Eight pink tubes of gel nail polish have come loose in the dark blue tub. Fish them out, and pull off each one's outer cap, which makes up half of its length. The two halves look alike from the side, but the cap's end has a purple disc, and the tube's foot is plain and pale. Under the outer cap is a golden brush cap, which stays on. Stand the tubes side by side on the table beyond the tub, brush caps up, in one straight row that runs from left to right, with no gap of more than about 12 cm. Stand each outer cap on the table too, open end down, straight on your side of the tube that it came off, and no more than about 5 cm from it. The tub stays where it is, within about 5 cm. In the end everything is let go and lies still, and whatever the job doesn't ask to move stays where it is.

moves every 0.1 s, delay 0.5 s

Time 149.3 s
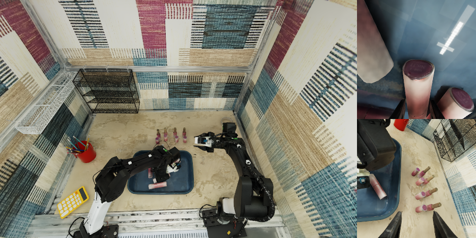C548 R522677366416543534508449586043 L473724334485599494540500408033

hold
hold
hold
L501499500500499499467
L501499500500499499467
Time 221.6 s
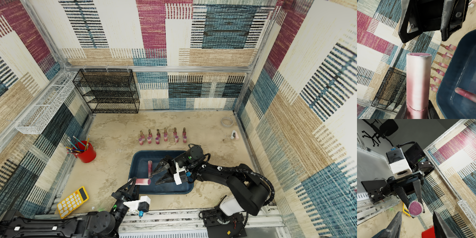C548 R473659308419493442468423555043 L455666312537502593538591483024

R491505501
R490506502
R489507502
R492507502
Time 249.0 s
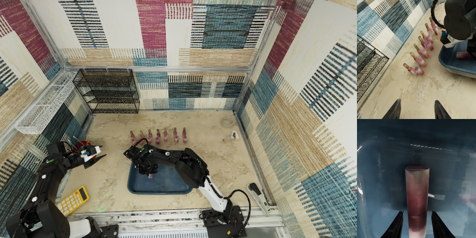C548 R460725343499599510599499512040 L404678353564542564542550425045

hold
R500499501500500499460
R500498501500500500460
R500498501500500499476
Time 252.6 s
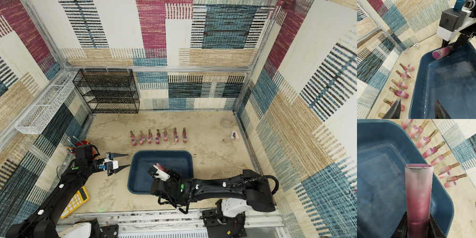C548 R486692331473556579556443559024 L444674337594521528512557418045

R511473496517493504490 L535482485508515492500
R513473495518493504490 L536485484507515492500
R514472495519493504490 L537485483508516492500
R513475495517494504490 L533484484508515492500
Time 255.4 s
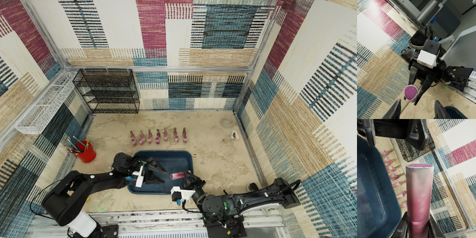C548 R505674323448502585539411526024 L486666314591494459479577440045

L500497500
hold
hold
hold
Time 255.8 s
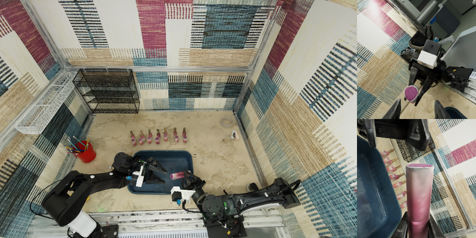C548 R505674323448502585539412526024 L486666314591494459478577440045

hold
L507498500
L514495499
L513496499
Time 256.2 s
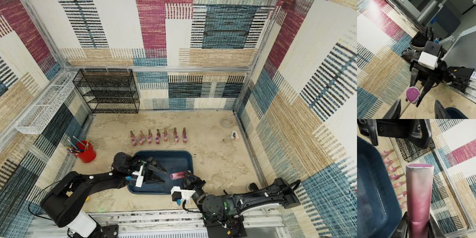C548 R505674323448502585540412526024 L486665314591494460479577440045

L513499501
L512503504
L514504504
L513506504
L510508504
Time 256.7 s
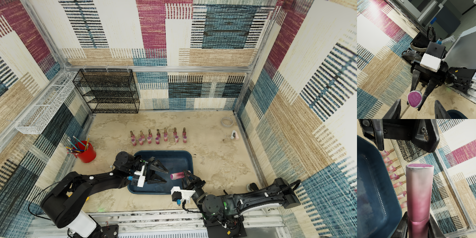C548 R505674323448502585539412526024 L489663313591493459479578441045

L510512505497500502500
L510513506497500502500
L511513506497500502500
L509512505497500501500
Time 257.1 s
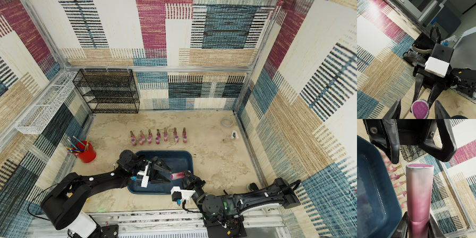C548 R505674323448502585539412526024 L493662313591493459480579442045

L506510504
L504510503
L502508503
L501507502
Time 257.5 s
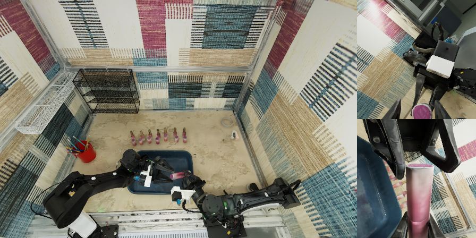C548 R505674323448502585539412526024 L496663314591493459480579441045

L501507502
L502508502
L501507502
L500504501
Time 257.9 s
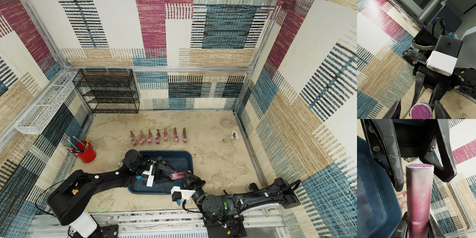C548 R505674323448502585539412526024 L497664314591492460480578441045

hold
hold
hold
hold
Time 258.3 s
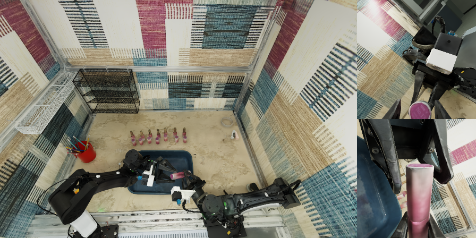C548 R505674323448502585539412526024 L497665315591493460480577440045

L500501500500500501460
L500500500500500501460
L500500500500500501477
L500500500500500501478
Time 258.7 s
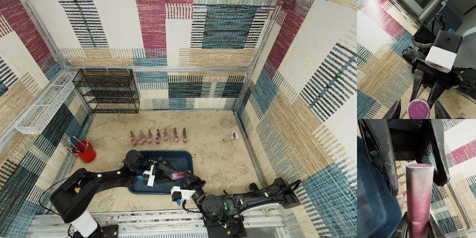C548 R505674323448502585539412526024 L497665315591492460480577440045

L500500500500500500478
hold
hold
R499500500500500500518
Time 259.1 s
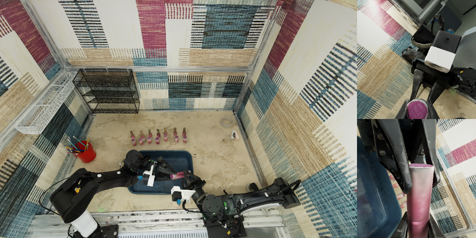C548 R505674323448502586539412526024 L497666315591493459479577440024

R499500500500500500518
R499500500500500500517
hold
L499498499
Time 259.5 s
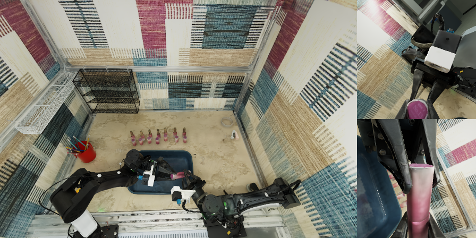C548 R506674323449502586539412526024 L497666315591493459479577440024

L499498499
L499498499
R502501501497505498500
R502502501494510496500
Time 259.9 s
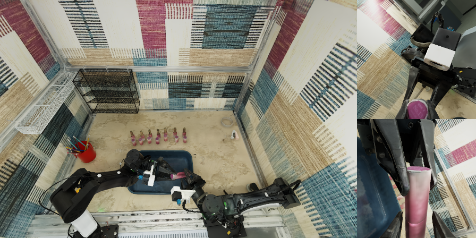C548 R505673322448502585540412526042 L497666315591493459479576439024

R503503501493512495500
R506507503494514494500
R510511504495514494500
R512511504497514494500
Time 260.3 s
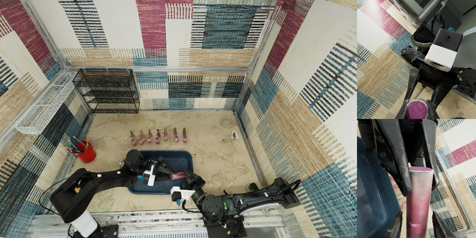C548 R505673322448502585539412527042 L497666315591493459479577439024

R512510504498513495500
R514509505500513496500
R514507505501510497500
R514505504502507498500
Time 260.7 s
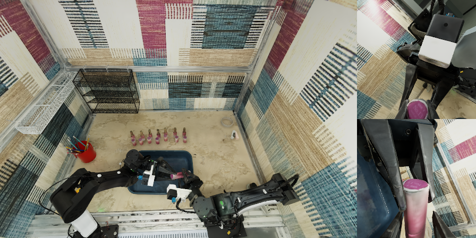C548 R503672322456511589539413530042 L497666315591493459479577440024

R514501504503504499500
R511500503503503499500
R509499503503503498500
R507500502503502498500
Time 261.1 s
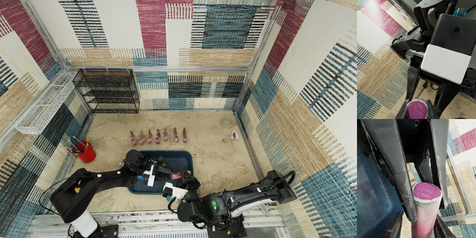C548 R502674322466516592538412530042 L497666315591493459479577440024

R505501501502502498500
R502500500
hold
hold
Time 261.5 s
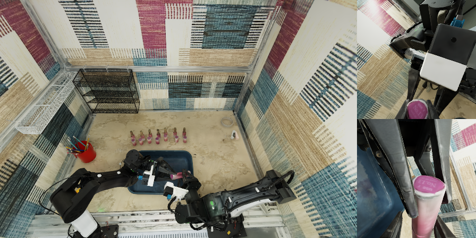C548 R504674322468516593539413528042 L497666315591493459479577440024

R499498500
R498498500
hold
hold
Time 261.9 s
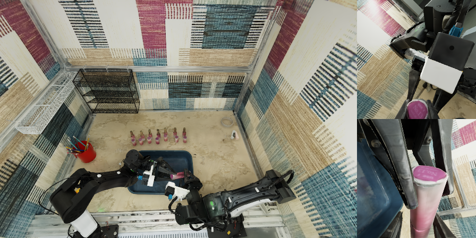C548 R506675323470515594538411526042 L497666314591493459479577440024

R499500500500499500460
R499500500500499500460
R499501500500499499476
R499504500499499499476 L501501502
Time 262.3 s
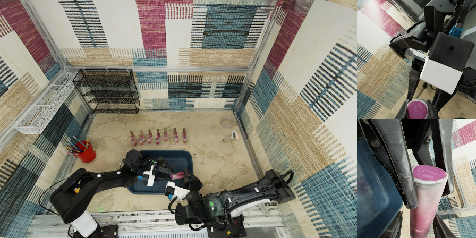C548 R506675323470515594538411526042 L497666314591493459479577440024

R500505500499499499476 L501502502
R500505500 L501502502
R500505499 L501502502
R505508502 L497499499
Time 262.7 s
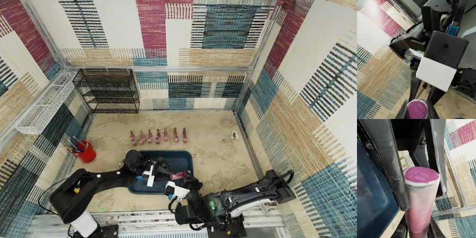C548 R506673323470514594539412525024 L497665314591493459479578440024

R510510504499501498490 L492496497
R516513507499502497490 L487493494500499501490
R521513509500503496490 L482488492
R526513511502505495490 L480484491
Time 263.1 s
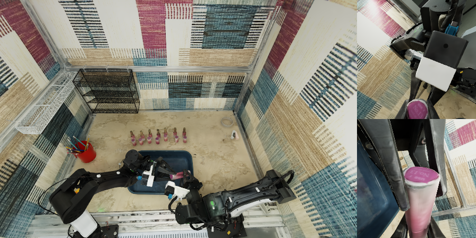C548 R506673323470513594540412525024 L497665314591493459480578441024

R527511512504506493490 L481484492505501498490
R528509513507508491490 L480485494506502497490
R517504508504504495490 L486491496504502498490
R514504506504503496490 L488496498
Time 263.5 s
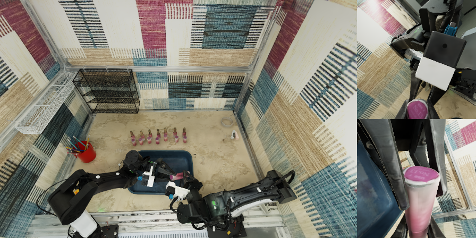C548 R505675322465518592543416533024 L496666314592494462479574436024

R513502506503503498490 L488498498
R511501505502503499490 L488497497
R510500506502503500490 L488496496
R508500505502502500490 L489496495
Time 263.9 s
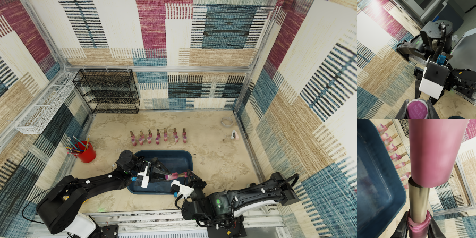C548 R511679325469518593539413530024 L491662313592493462481577439024

R506500503 L492497495
R503499502 L495498495
R502498501 L496499495
R502499501 L496500495
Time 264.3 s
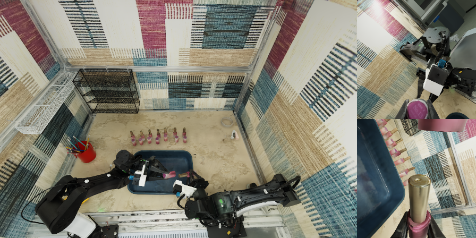C548 R514680326470517594538412528024 L489661314592493462481577439024

R502499501 L497500496
R502499501 L497500496
R502499501 L498500498
R502499501
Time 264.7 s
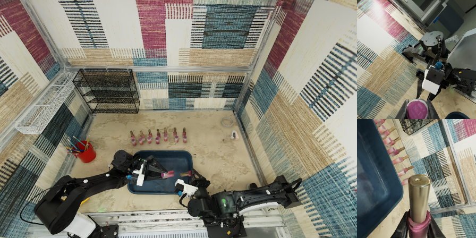C548 R515680327470516594538412528024 L488660314592493462481577439024

R502499501
R502499501
R502499501
hold
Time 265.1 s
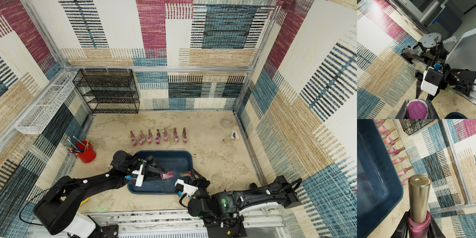C548 R515680327470516594538412528024 L487660313591493460480578440024

hold
hold
hold
hold
